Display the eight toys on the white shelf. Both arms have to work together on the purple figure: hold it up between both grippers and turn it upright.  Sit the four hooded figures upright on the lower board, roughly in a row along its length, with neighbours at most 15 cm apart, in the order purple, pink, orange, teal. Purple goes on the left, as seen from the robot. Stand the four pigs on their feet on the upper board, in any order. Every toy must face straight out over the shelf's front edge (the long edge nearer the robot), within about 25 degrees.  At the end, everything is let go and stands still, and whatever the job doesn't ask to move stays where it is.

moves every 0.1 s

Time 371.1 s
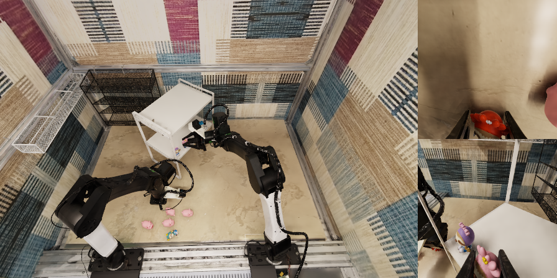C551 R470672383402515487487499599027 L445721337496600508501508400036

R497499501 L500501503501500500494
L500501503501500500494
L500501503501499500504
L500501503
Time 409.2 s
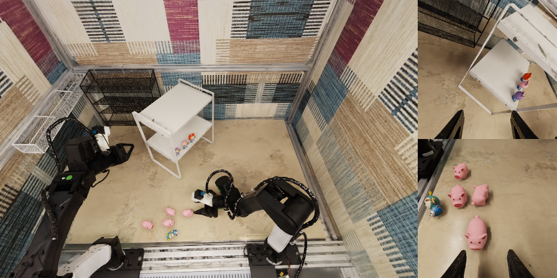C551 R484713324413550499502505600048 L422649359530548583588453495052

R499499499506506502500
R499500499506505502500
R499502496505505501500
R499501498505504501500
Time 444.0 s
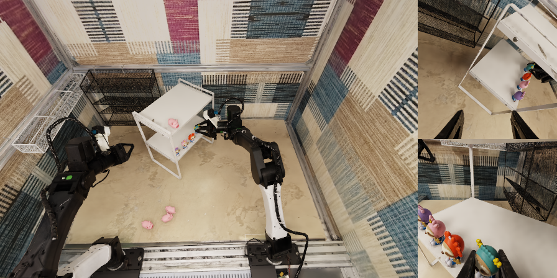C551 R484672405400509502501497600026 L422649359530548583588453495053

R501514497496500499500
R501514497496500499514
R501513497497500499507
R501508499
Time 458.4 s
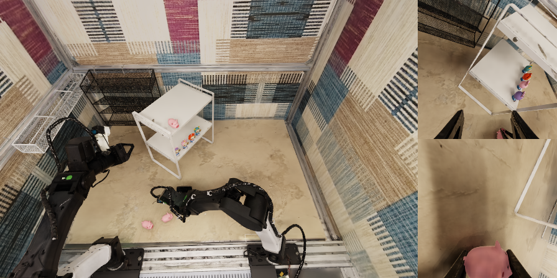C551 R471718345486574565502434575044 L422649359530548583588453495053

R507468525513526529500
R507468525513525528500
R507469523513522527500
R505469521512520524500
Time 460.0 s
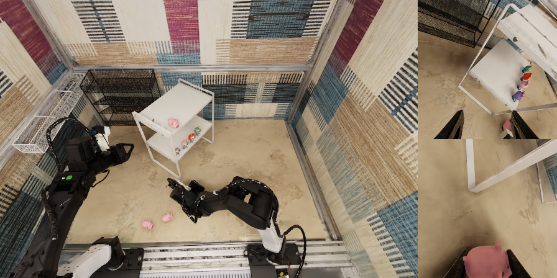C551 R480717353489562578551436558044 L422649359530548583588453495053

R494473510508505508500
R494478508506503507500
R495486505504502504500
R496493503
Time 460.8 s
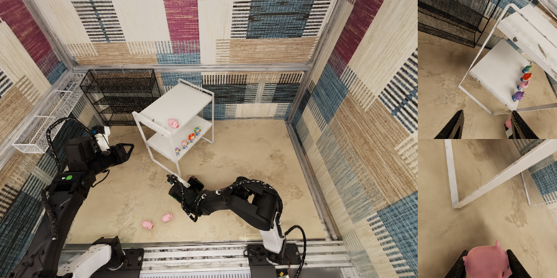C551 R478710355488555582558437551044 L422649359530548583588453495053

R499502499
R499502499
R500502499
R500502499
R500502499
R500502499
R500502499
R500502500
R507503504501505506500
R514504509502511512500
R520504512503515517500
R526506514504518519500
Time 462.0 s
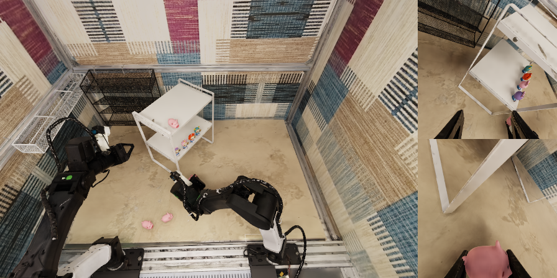C551 R481710358489553584568443545044 L422649359530548583588453495053

R527505514505519520500
R525503514507519522500
R523502515507519523500
R524504515507520522500
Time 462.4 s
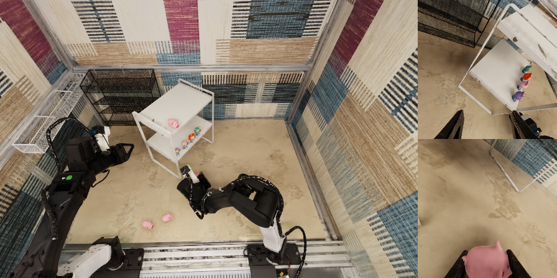C551 R487709363494547588586457529044 L422649359530548583588453495053

R524505515507519522500
R524509513507518521500
R524511511506517518500
R522511510506515517500
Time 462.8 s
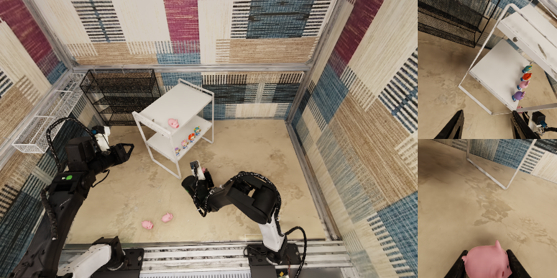C551 R492709368500540592596475511044 L422649359530548583588453495053

R520510508505513515500
R519510506505512513500
R517511504504510511500
R516512503504509509500
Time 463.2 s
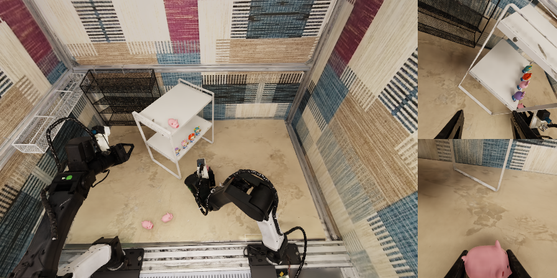C551 R495709371504536593599489500044 L422649359530548583588453495053

R516513502503508508500
R516514502502508507500
R516515501502507506500
R516517501502507505500
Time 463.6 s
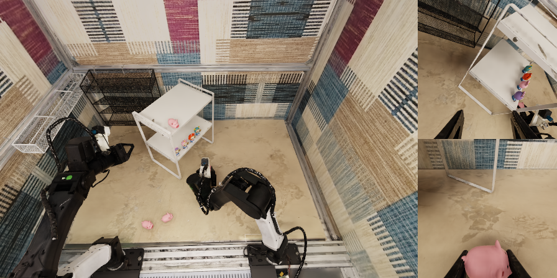C551 R497710373507533594600498494044 L422649359530548583588453495053

R515521500502506504500
R514522499501505503500
R513521498501505503500
R511517497501504502500
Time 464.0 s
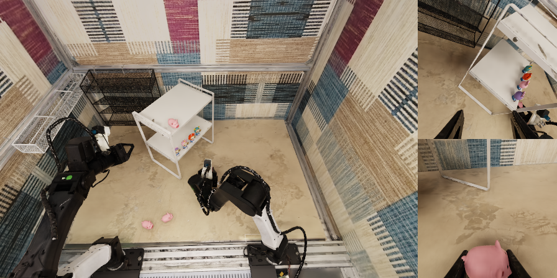C551 R499713374509532594599502490044 L422649359530548583588453495053

R510517497500503501500
R510518496
R510520496
R510520495
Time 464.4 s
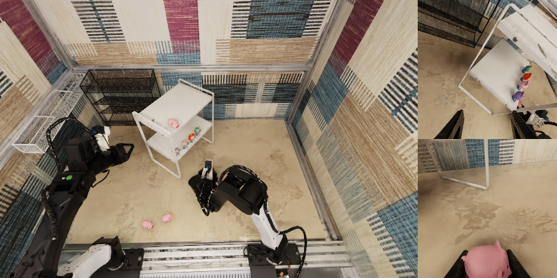C551 R499715374509531595599505489044 L422649359530548583588453495053

R510518495
R509515495
R509513495499502498525
R509513495499502498525
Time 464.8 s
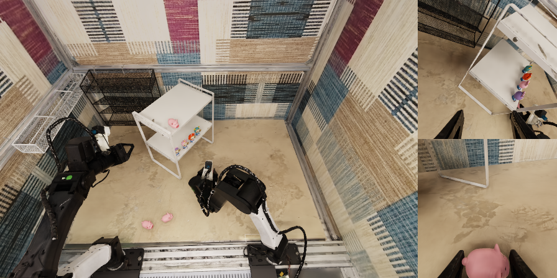C551 R499716374509531595599505489060 L422649359530548583588453495053

R509513495499502497515
R509512495499501497500
R508511495499501497500
R506506497
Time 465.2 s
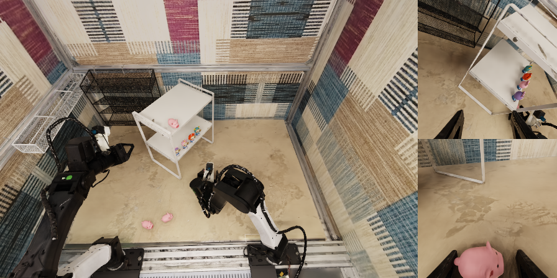C551 R501719373511532594599503488067 L422649359530548583588453495053

R502502500
hold
hold
hold
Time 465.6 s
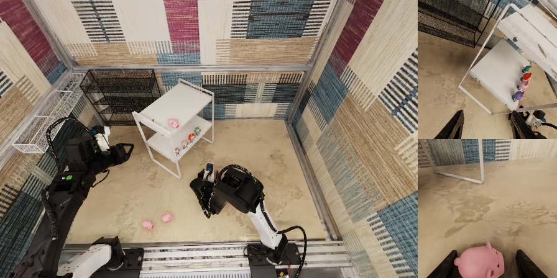C551 R502719373511531594599503487067 L422649359530548583588453495053

hold
R499496491498499499500
R497492483497498499500
R497487492494495499500
R495479504492492500500
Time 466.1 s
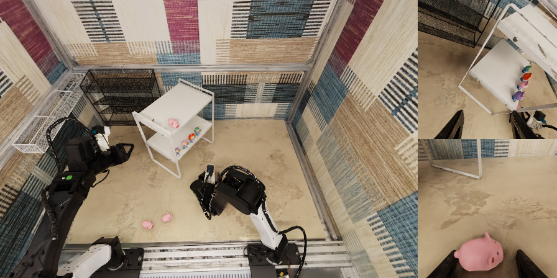C551 R503719371511534593599500489067 L422649359530548583588453495053

R496475520490489502500
R498477529487485500500
R500479534486480499500
R498478532485475498500
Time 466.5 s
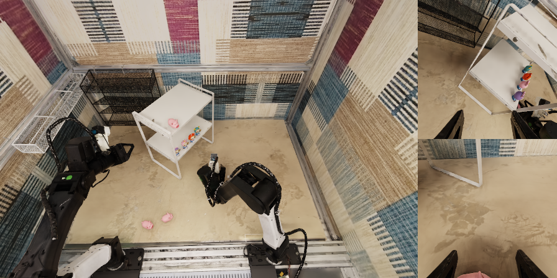C551 R507714380503544590600500496067 L422649359530548583588453495053

R498480523486471497494
R498482516487468496494
R498487508489466496488
R497489503491465496488
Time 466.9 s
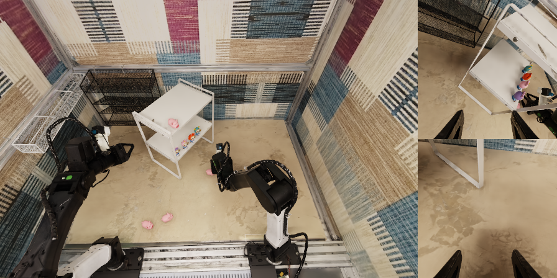C551 R514712387487557581598496518055 L422649359530548583588453495053

R498486503494464499490
R499482504497464501495
R502475508501464505500
R502469511504464508500
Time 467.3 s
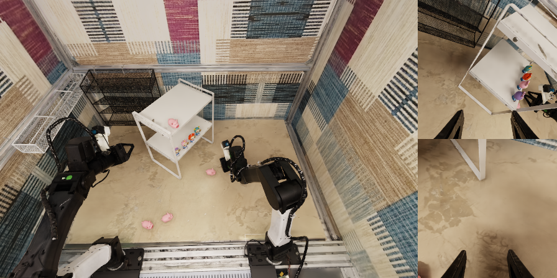C551 R521714389471563572592496540048 L422649359530548583588453495053

R496466508506463509500
R490467503507462509500
R481477492506461508500
R476487483504461507500
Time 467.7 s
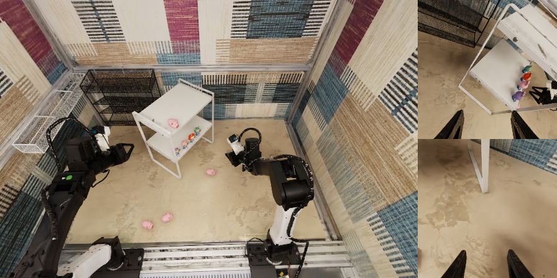C551 R526707394447556564576498565048 L422649359530548583588453495053

R471498474502462506500
R470505469501463506500
R469506464501464506500
R469506463501465506500
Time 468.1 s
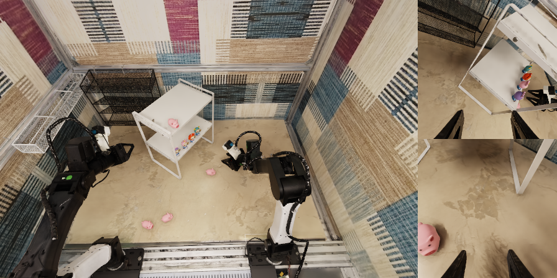C551 R519712387429555544552499585048 L422649359530548583588453495053

R476499472501473506500
R476498473501476507500
R478497473500478507500
R478498472499479507500
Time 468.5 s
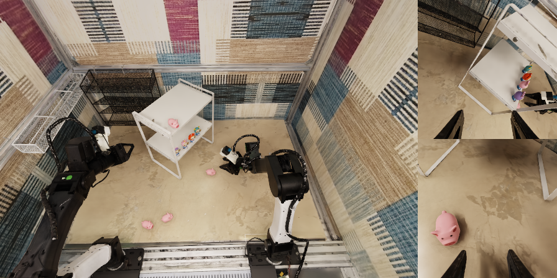C551 R516715381422554532536497593048 L422649359530548583588453495053

R481498475498482507500
R481496477498484507500
R481495479498486507500
R482494480498487507500
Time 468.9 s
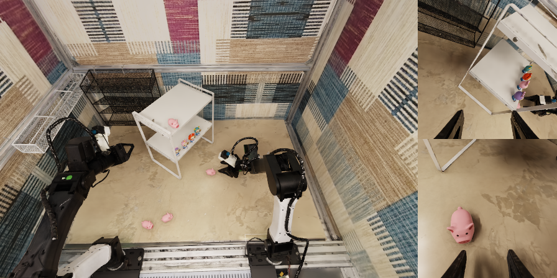C551 R514717377418553524527496596048 L422649359530548583588453495053

R483494481497488507500
R485494481496488507500
R485495481496489507500
R485495481496489506500
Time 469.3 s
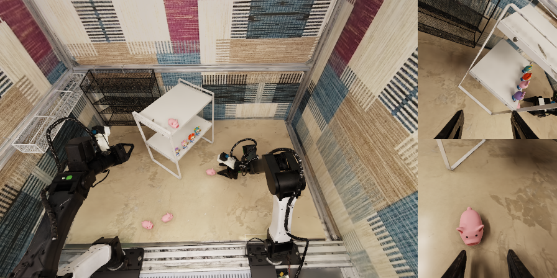C551 R512718375417552520522496598048 L422649359530548583588453495053

R486493484496491506500
R488492486496492506500
R490491488495493506500
R490491488495494506500
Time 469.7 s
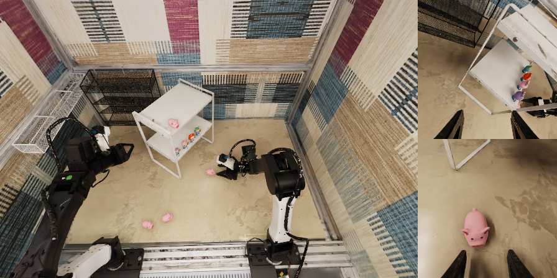C551 R511718374416552518518495598048 L422649359530548583588453495053

R491491489495494506500
R490491490495494506500
R491492491496495506500
R493494493497496505500
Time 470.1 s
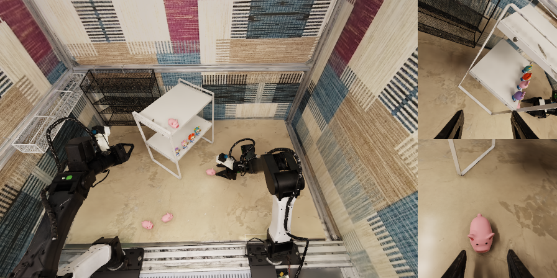C551 R509716373414549514515498599048 L422649359530548583588453495053

R497497494497498503500
R499499497
hold
hold
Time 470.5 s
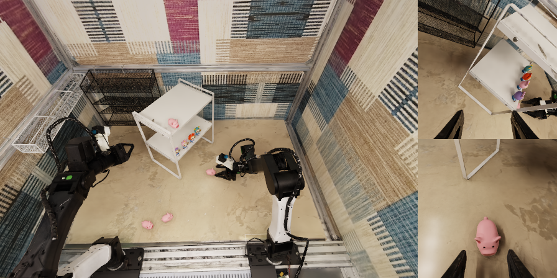C551 R509716371413547511513501599048 L422649359530548583588453495053

hold
hold
R494503502501497499500
R487506503501493499500
R488506502501494499500
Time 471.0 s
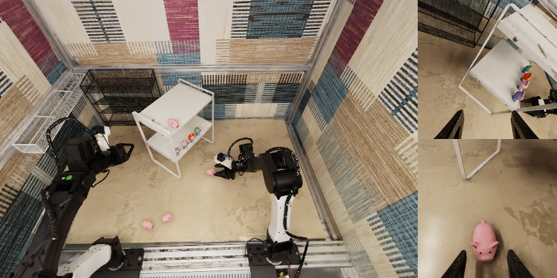C551 R506716373412548509510500599048 L422649359530548583588453495053

R488508498500495499500
R491507496499496499500
R490507498500497499500
R490506500500497500500
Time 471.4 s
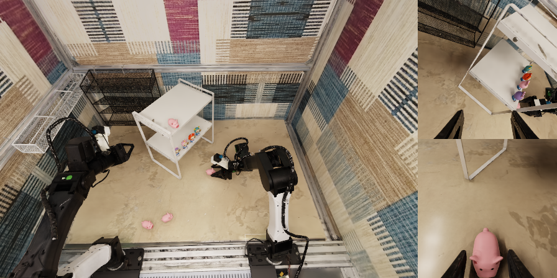C551 R503718372412548505506501600048 L422649359530548583588453495053

R492505500
R493505502
R493504502
R492503503
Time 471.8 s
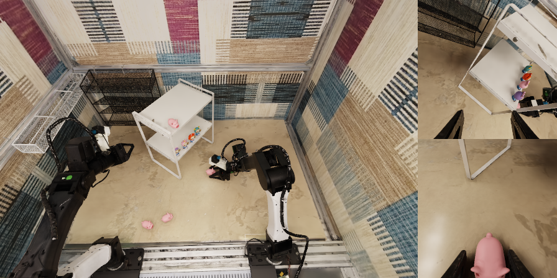C551 R500720371412548502504503600048 L422649359530548583588453495053

R494501504
R496500505
R499500505503501500494
R499500505503501500494
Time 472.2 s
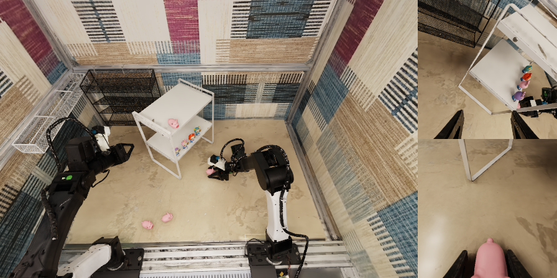C551 R499721371412548502504502600044 L422649359530548583588453495053

R500500505502500499488
R500500504502500499488
R500501503502500499488
R501502500501501499488
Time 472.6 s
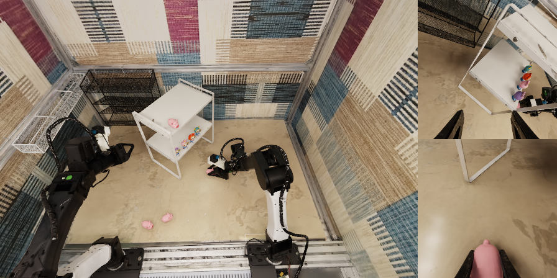C551 R499720372412547503504501600028 L422649359530548583588453495053

R501502500501501499488
R501502500500500499488
R501503499500500499488
R501503498500500499494
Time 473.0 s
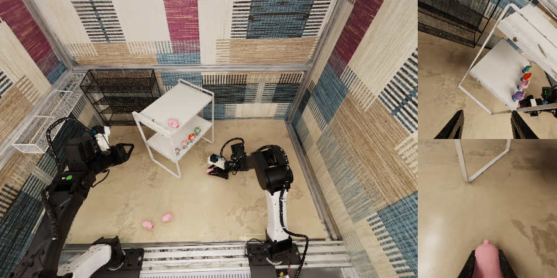C551 R499720373412547503504500600025 L422649359530548583588453495053

R501503498499500499494
R501502498499500499494
R501502498499500499504
R501502498
R501502498
R501502498
R501502498
R501502498
R501502498
R501502498
R501502498
R501502498
R501502498
R501501498
R502489499
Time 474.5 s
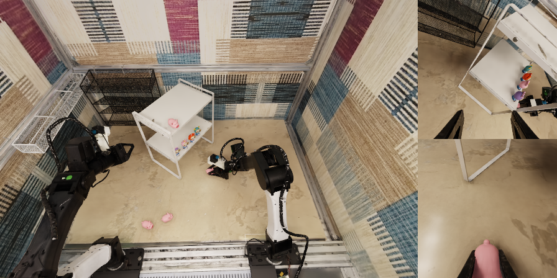C551 R499720373412548503504500600025 L422649359530548583588453495053

R504477499
R501456505499504498500
R497435514501507498500
R489415524504510499500
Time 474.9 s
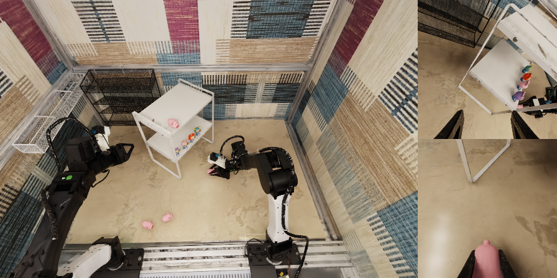C551 R500714371415553503508507599025 L422649359530548583588453495053

R487427524506508501500
R485427523505509500500
R487428520502512499500
R487417521503515499500
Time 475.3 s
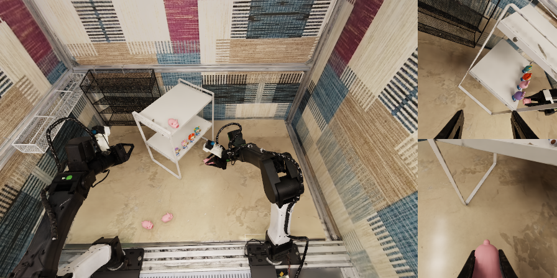C551 R496698376419557510517507598025 L422649359530548583588453495053

R490425519506511502500
R491419517507512503500
R492418516505514503500
R489409514505516503500
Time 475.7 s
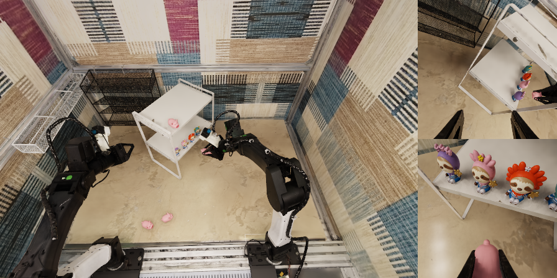C551 R493681379422560519528507596025 L422649359530548583588453495053

R490420511507512504500
R491415509509513506500
R492414508508516506500
R493428508508513506500
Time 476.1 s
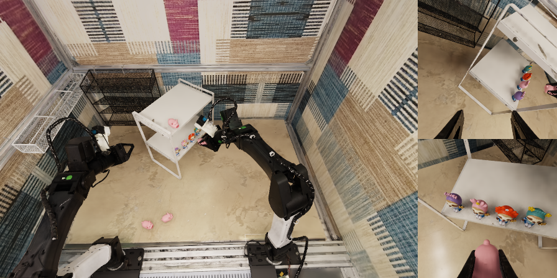C551 R490665380426561529540505592025 L422649359530548583588453495053

R492416507511514508500
R492414508512515510500
R494425509511512509500
R491420508513512511500
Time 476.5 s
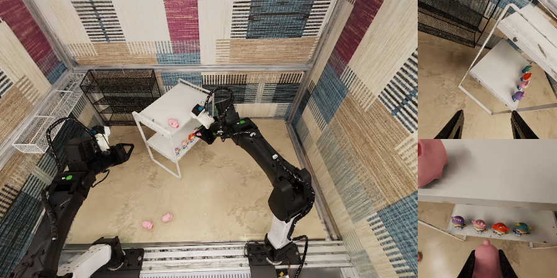C551 R487652381429559539550504587025 L422649359530548583588453495053

R489430511512510510500
R483432514512509510500
R485443514511506510500
R490462513508504508500
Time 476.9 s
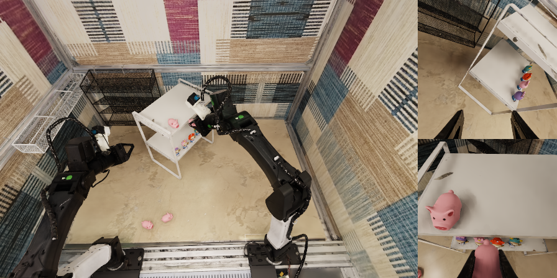C551 R483639383430554546555501583025 L422649359530548583588453495053

R497477510506503506500
R497476509507502506500
R497471508508502507500
R496470508509501507500
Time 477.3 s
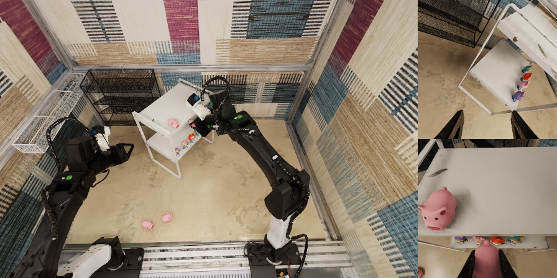C551 R483641383431556546557503582025 L422649359530548583588453495053

R496470508509501507500
R496472507509500506500
R497478506507500505500
R498486504505500504500
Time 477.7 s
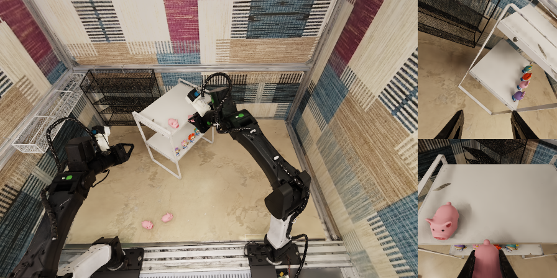C551 R483635385429550550558500582025 L422649359530548583588453495053

R499492502503500502500
R500497501
hold
hold
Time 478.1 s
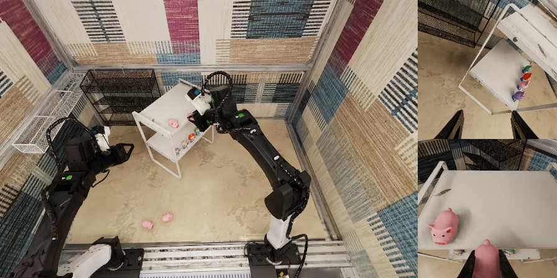C551 R482633386428548551558499582025 L422649359530548583588453495053

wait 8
R494499503
R488496507
R482496512
R477501515
R477513515496501498500
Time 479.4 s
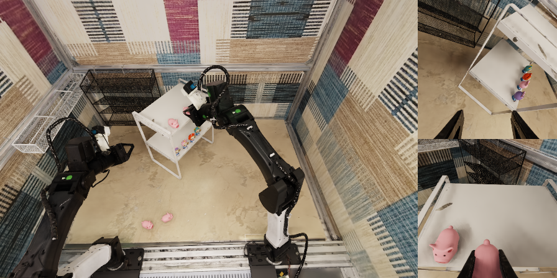C551 R477628389426544552557498582025 L422649359530548583588453495053

R479519514495502497500
R484519512495502497500
R487516510496502497500
R490514508497502498500
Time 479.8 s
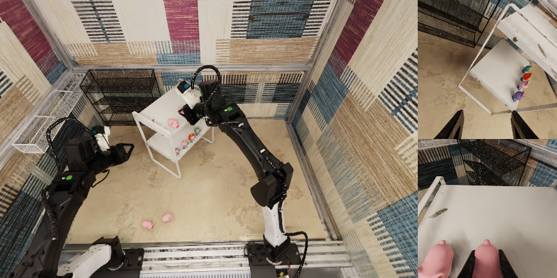C551 R472631392427545551557499582025 L422649359530548583588453495053

R491514507497502498500
R491514506497502498500
R492513506498502498500
R494513504498501498500
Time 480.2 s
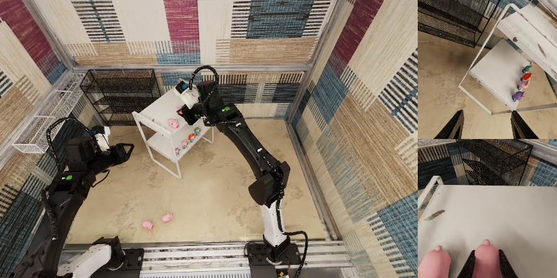C551 R471633393427546551557499582025 L422649359530548583588453495053

R496511503
R496511503
R496512503
R496513503
R496514503
R496514503
R496512503
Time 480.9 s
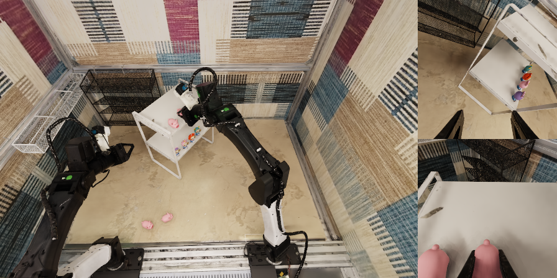C551 R471635393428547551557499582025 L422649359530548583588453495053

R496510503
R496507502
R497504502
R497502502500501500514
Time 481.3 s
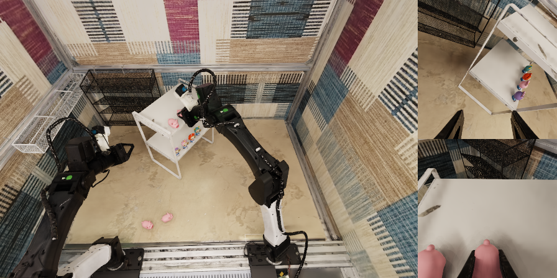C551 R471637394428548550557500582027 L422649359530548583588453495053

R497502501500501500508
R497502501
R498502501
R498502501
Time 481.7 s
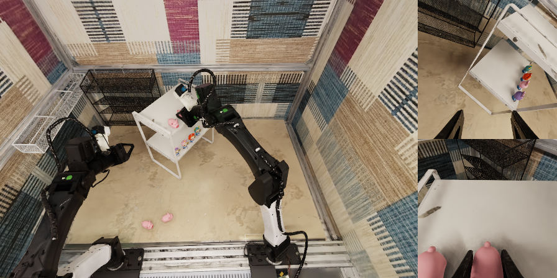C551 R470636394428547551557499582033 L422649359530548583588453495053

R499503501
R500503501
R500503501499501500519
R500503501499500500519
